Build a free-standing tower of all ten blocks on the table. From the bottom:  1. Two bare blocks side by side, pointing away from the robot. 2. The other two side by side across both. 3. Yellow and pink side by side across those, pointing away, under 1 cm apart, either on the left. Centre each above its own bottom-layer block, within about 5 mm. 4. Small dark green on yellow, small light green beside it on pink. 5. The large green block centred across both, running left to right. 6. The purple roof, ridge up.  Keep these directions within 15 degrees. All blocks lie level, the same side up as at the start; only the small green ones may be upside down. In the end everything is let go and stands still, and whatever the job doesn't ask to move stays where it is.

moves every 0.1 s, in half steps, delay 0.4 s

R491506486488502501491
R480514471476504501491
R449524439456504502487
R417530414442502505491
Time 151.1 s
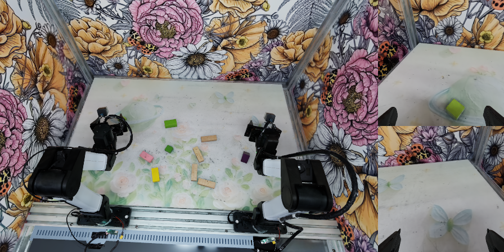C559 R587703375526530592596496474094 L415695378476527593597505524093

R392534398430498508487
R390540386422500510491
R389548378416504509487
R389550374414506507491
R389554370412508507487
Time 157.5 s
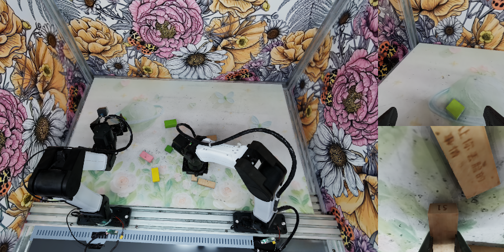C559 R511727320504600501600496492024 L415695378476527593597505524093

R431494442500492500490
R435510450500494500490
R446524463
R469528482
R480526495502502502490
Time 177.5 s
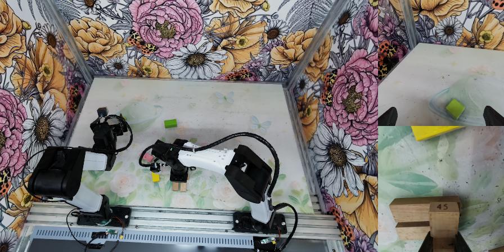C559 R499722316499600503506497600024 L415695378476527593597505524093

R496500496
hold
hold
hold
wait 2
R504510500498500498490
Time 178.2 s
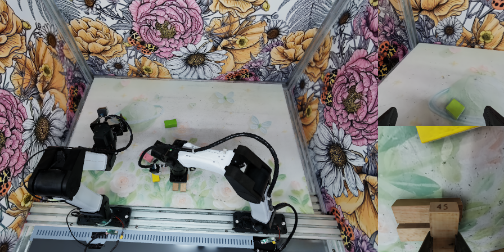C559 R498722316499600504504496600024 L415695378476527593597505524093

R506520498496500494490
R502506498498500498515
R498488502502500504515
R496484502502500504512
R498490500
R500470500
R502452500
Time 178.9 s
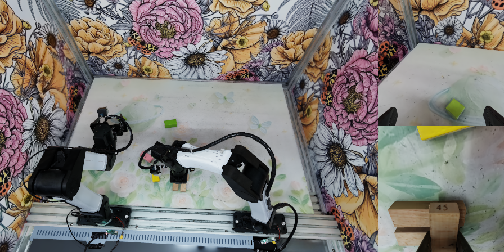C559 R499724315501600503503497600032 L415695378476527593597505524093

R502430502
R500406506
R508408530507490510508
R523422551507480510508
R557450583506464506516
R576466612506452504512
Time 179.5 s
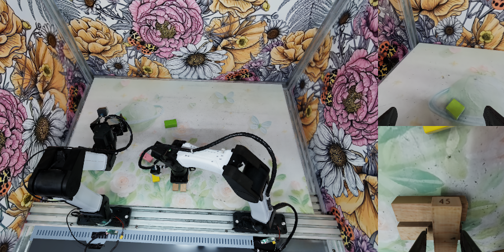C559 R500721315502600502503498600038 L415695378476527593597505524093

R583486618506442504518
R580502612504436504513
R561518587502440502519
R548534567500448500512
R524534539498462498518
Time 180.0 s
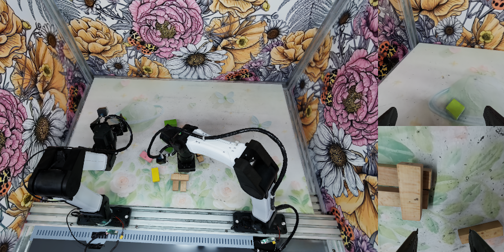C559 R508714329499600503489497599060 L415695378476527593597505524093

R513522521498474500513
R505506510500486502507
R504498506500492502500
R504498502
R504498500
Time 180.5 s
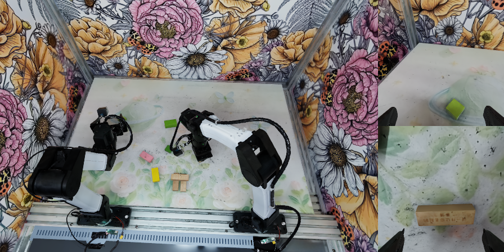C559 R520719344498600502462497592089 L415695378476527593597505524093

R504498500
R504498500
R504498500
R504498500
hold
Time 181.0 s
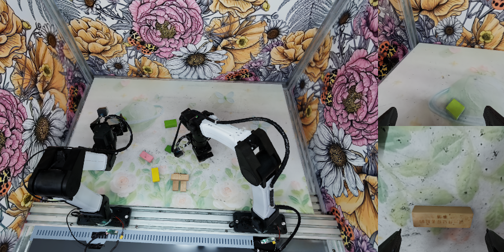C559 R519720345498600502456497590092 L415695378476527593597505524093

hold
hold
hold
hold
R498504500500502500500
R496508502502506500500
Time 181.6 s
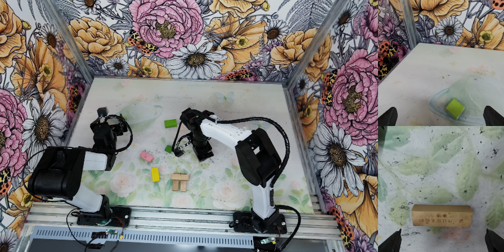C559 R520720345497600502457497590092 L415695378476527593597505524093

R492520502502510500500
R490534505502512502500
R492540504502512500500
R494542504502510500500
R494532504502508500500
R496524504502506500500
R494516506
R496512504
R496510504
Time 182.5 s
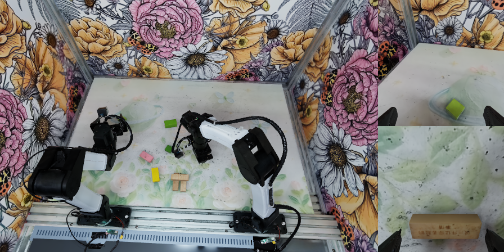C559 R520725345498600501460498592092 L415695378476527593597505524093

R496510504
R496510504
R496510504
R496508502
R498504502
hold
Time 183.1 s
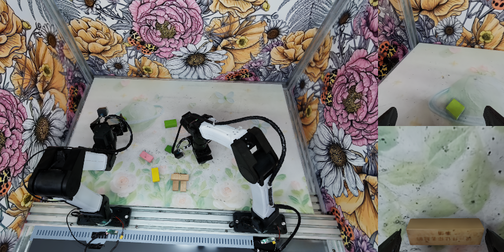C559 R520726345498600501461498592092 L415695378476527593597505524093

hold
hold
hold
R500500498500498500471
R500500500500498500471
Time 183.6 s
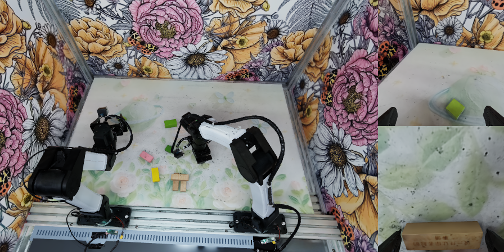C559 R520727345498600502463497593092 L415695378476527593597505524093

R500500500500498500483
R500500500500498500489
R500500500500500500489
R500500500500500500489
R500472500502500502490 L499516484482490501493
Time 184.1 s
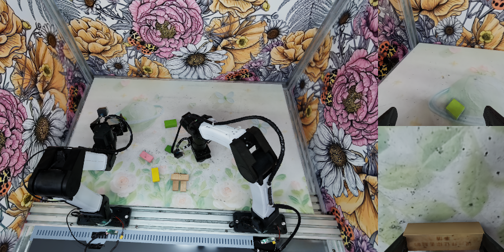C559 R520727345498600502463497593075 L415695378476527593597505524093

R500446500 L496530466466478502493
R498420496504496502490 L514544431442466499488
R494396496506494504490 L529548406424456498492
R481398479508476506490 L546552389413448487488
R470414460508458506490 L547562371403438479492
R460440424504430504490 L560574360396432464488
R451458403502412502490 L580576353393426450492
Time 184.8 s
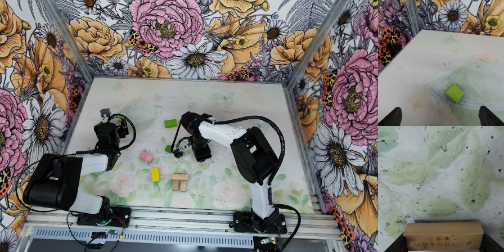C559 R520724345499600501463499593075 L419697374471541587595508529081

R448468391502400502490 L594572351395420440489
R444474391504394502490 L602566348398416430493
R442486399504396504490 L590558355410420431500
R443500405502400504490 L575550366420426436500
R454518426502416504490 L554542387437442451500
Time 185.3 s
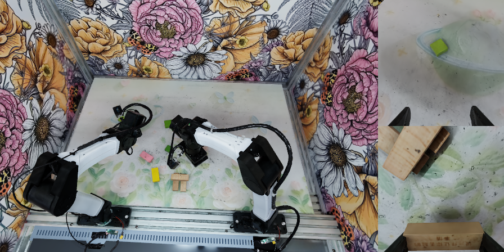C559 R511714334496600502433496574075 L436702365469578555589503546063

R463532444500432502490 L541534410450454463500
R478536469500456502490 L518526431463468480500
R489534487500472500490 L499524444472478494500
R498524496500484500490 L485524451476488503500
R498512500500492500490 L479522455478492507500
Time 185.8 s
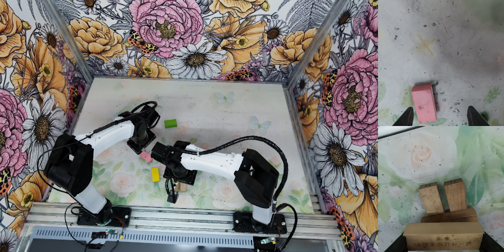C559 R498716315497600500402497521075 L454711349497599510564495577058

R498504500 L480518459480494507500
L480516461480496509500
L478516461480496509500
L478516463480498509500
L480514465482498507500
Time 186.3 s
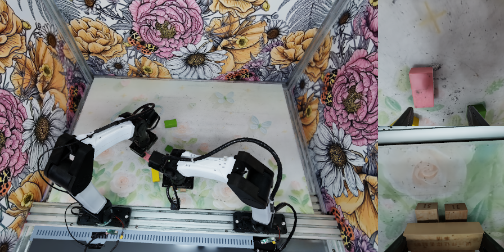C559 R496722312498600499400498506075 L458712346505600503555494583058

L484510473486498507500
L489504483492500504500
L495500490
L498500496
hold
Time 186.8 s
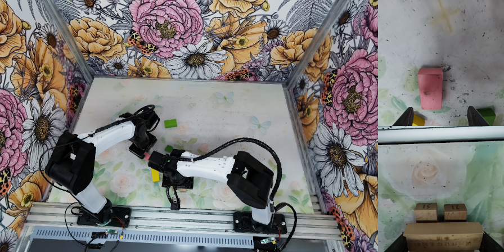C559 R496722312498600499400498505075 L456714343504600498554500584058

hold
hold
hold
R504510498498500498490 L502504506
R506520498496500494490 L505508510504502498500
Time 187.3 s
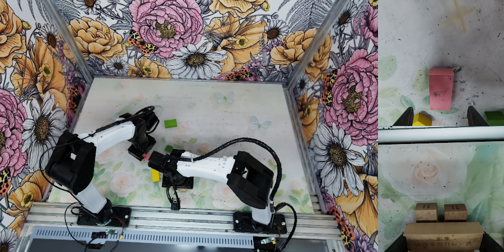C559 R496722312498600499400498505075 L455714341502600495554503584058

R502506500498500498515 L507522510504504498500
R496486502502500506515 L507534512506506498500
R498490500500500504512 L507538510504506498500
R502502500500500500500 L507536512504506498500
L507524512504504498500
L507516510
L507508510
L507504510
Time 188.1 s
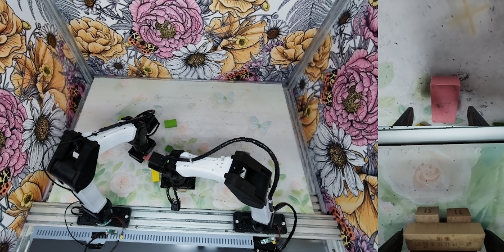C559 R497724311499600498400499505088 L455719340501600494555504584058

L507504510
L504502508
L504502508
L504502506
L502502504
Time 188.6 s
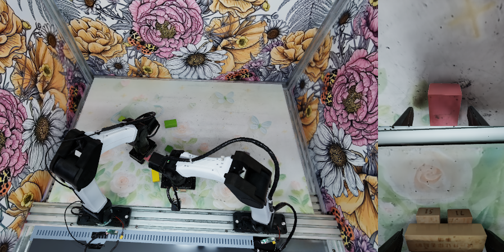C559 R497724311500600498400500505089 L455722340502600495555504583058

hold
hold
hold
hold
L500500500498500500460
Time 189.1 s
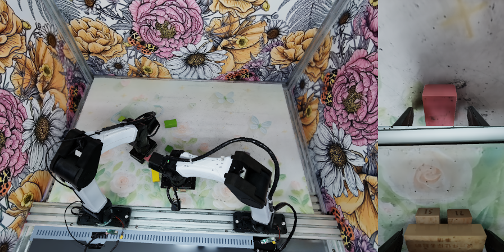C559 R497724311499600498400499505089 L455722341502600496556502583058

L500500500500500500460
L500500500500500500478
L500498500500500500490
L500498500500500500490
L500500500500500500490
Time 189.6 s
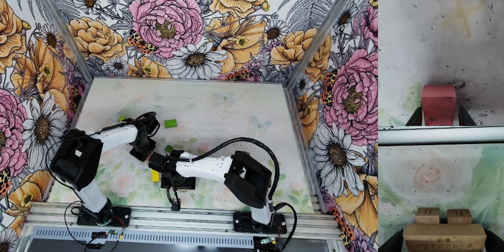C559 R497724311499600498400499505089 L455722342502600496556502583033

R498472500
R498446500500500504500
R500424504500502504500
R500408508502504506500
R516420537502522506500
R533442560500538504500
R562466601498566500500
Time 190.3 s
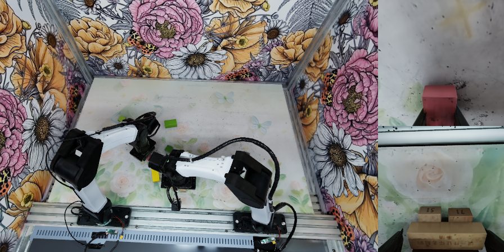C559 R497722311500600498400500505089 L455722341502600496556502583028

R575476624498584498500
R578482636498594498500 L500476500
R578490636496598496500 L500452500502500500490
R576500636494598496500 L502426496502502500490
R577504632494600496500 L508404500506504498490
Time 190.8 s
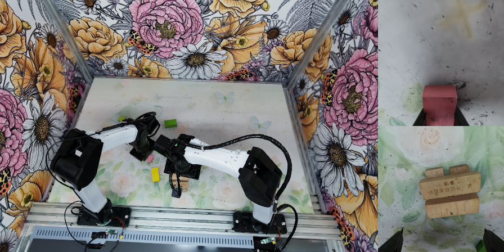C559 R503712322496600500403497524089 L455722341502600496556502583028

R575502628496598498500 L533408488508520496490
R569502624498594498500 L556426469508536496490
R556512601498580500500 L591456437504562498490
R543520582496566500500 L612472422502578500490
R527522545496544498500 L625480415502586500490
